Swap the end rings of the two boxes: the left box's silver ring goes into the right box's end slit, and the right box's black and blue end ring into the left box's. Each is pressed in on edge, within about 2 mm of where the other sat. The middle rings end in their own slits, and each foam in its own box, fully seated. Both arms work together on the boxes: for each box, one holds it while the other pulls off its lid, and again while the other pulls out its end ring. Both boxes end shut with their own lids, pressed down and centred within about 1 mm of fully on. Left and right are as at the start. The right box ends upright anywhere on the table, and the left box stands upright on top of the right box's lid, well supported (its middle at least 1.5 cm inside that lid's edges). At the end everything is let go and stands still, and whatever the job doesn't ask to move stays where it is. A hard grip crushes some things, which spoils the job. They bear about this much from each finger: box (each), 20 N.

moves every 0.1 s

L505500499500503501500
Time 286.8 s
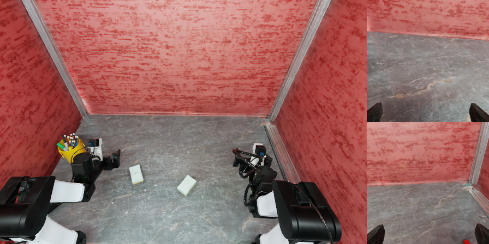C545 R566663372507506600600502493095 L409674379508533594599490495096

L510500498500507502500
L520500495499514503500
L530500493499521505500
L537499491499526506500
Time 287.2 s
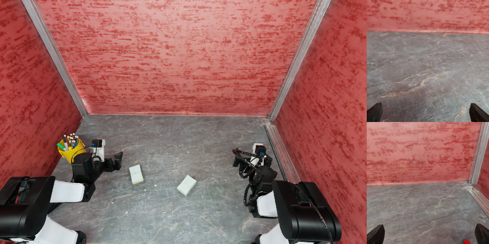C545 R566663372507506600600502493095 L413676378517535592599492485096

L540496490500529507500
L543494490501531507500
L545492491501531507500
L545490492502532507500
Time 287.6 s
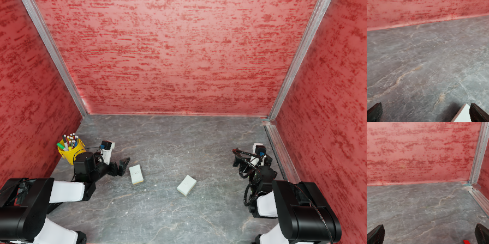C545 R566663372507506600600502493095 L424677375538540583591497460096

L545489491502532506500
L544490490502532506500
L544492488501532506500
L543494487501531506500
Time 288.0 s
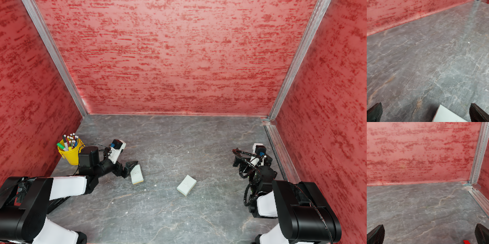C545 R566663372507506600600502493095 L436675373558542570576502435096

L542497486500531506500
L541500485499531506500
L541503484498531506500
L540503483497531506500
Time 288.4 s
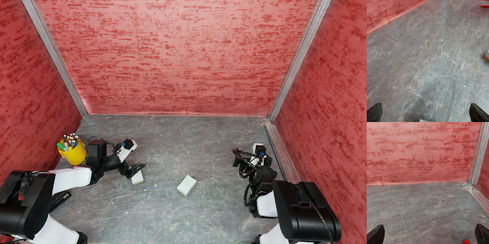C545 R566663372507506600600502493095 L447674370572546552555507417096

L540503482497531506500
L539502482497531506500
L538503480497531505500
L537503479496531505500
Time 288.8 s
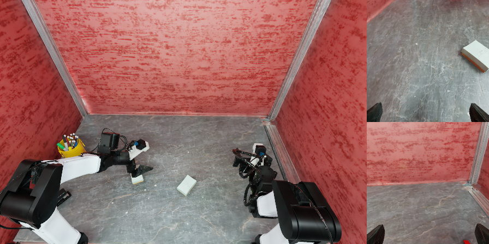C545 R566663372507506600600502493095 L459675368580553530529509405096

L536504478495531505500
L536503477495531505500
L535502476495531505500
L534502474494530505500
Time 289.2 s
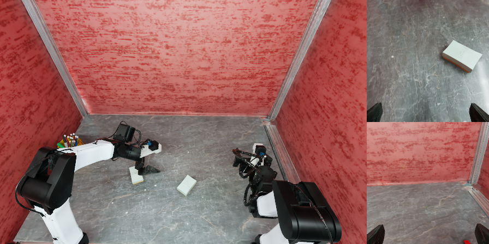C545 R566663372507506600600502493095 L471675366581559506500510401096

L533502474493530505500
L533504472493530505500
L532506470492530505500
L531512466492528505500
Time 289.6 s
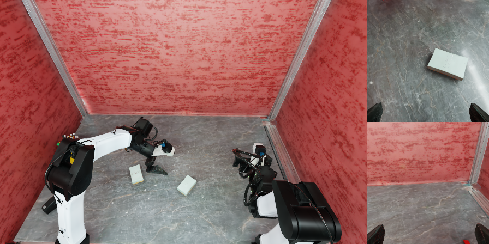C545 R566663372507506600600502493095 L483676363575564484472509405096

L529515465492526505500
L519514469492519504500
L514513473493515504500
L510512477494512504500
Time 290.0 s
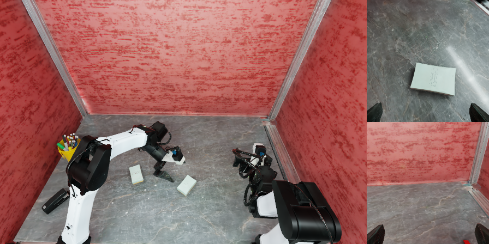C545 R566663372507506600600502493095 L491681355567566467453505412096

L510511481495511503500
L506509486495508503500
L505509486495506503500
L504507487495505503500
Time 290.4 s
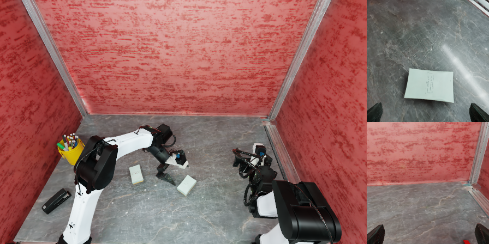C545 R566663372507506600600502493095 L494684353564567462446503416096

L505507488495505502500
L505507488496505502500
L505507488495505502500
L504507488495504502500
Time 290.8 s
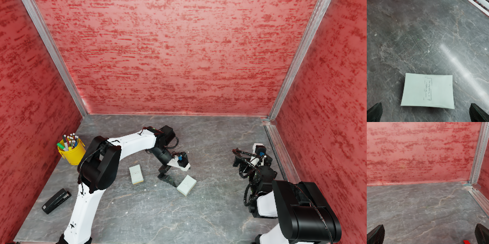C545 R566663372507506600600502493095 L495685351562568460443503418096

L503505490495504502500
L502505490495503502500
L501504491496503502500
L500503491496502502500
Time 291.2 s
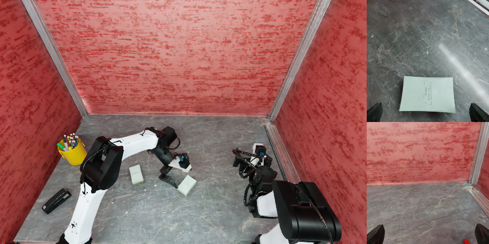C545 R566663372507506600600502493095 L496686351561568458441503419096

L500503492496502502500
L500503492495501502500
L499502492495501502500
L499502492495501502500
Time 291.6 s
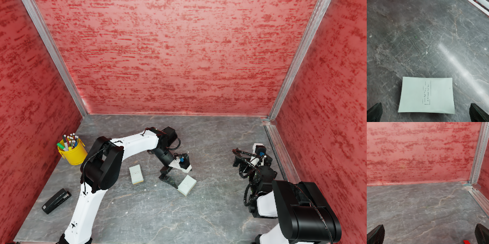C545 R566663372507506600600502493095 L496687350560568458441502419096

L499502493496501501500
L500501495497501501500
L500499497
L501498499
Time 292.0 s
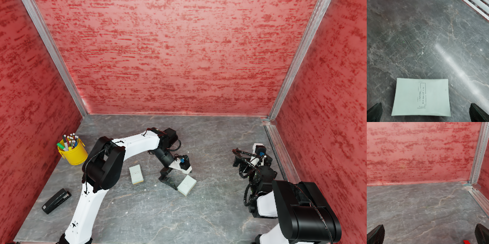C545 R566663372507506600600502493095 L496687349558568455440498420096

L501498499
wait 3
L506503501
L510507502500501499500
L510511502
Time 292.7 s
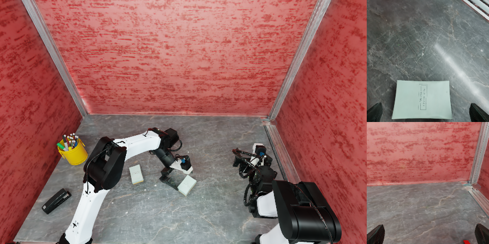C545 R566663372507506600600502493095 L497688349558568454439498420096

L507513501
L503509501
L502508502
L501510501
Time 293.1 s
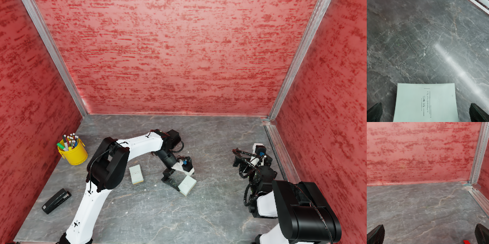C545 R566663372507506600600502493095 L499690349558568455439499421096

L500512500
L499515498
L499516498
L499514498
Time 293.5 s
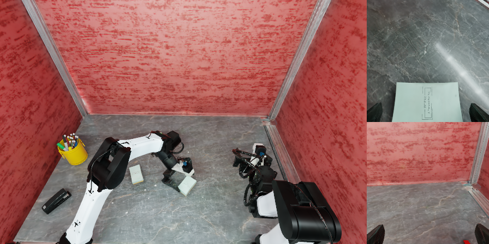C545 R566663372507506600600502493095 L499693349558568455439500421096

L499511498
L499508498
L499507498
L499506498
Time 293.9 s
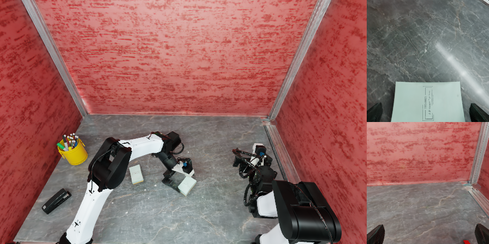C545 R566663372507506600600502493095 L499694349558568455439500421096

L499506498
L499505498
L500503499
hold
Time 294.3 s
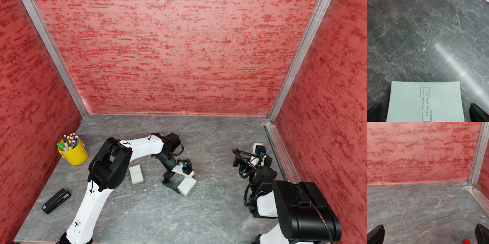C545 R566663372507506600600502493095 L499695349558568455439499421096

hold
hold
hold
hold
L499500500500500500495
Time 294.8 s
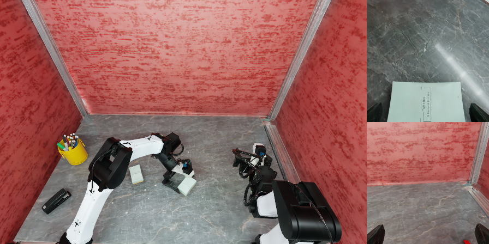C545 R566663372507506600600502493095 L499695349558567455439499420095

L499500500500500500495
L499500500500500500494
L500500500500500500494
L500500500500500500494
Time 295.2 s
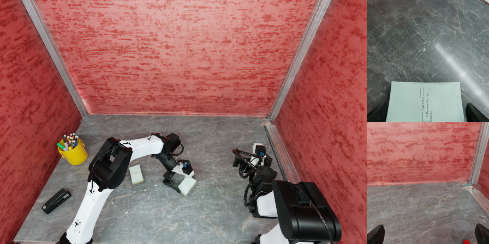C545 R566663372507506600600502493095 L499695348558567454439499420086

L500500500500500500494
L500500500500500500494
L500500500500500500494
L500500500500500500494
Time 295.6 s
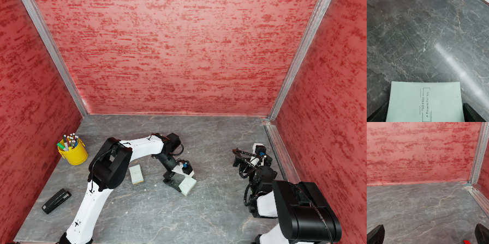C545 R566663372507506600600502493095 L499695348558567454439499420079

L500500500500500500495
hold
hold
L501490501502500498507
L501480503504500497500
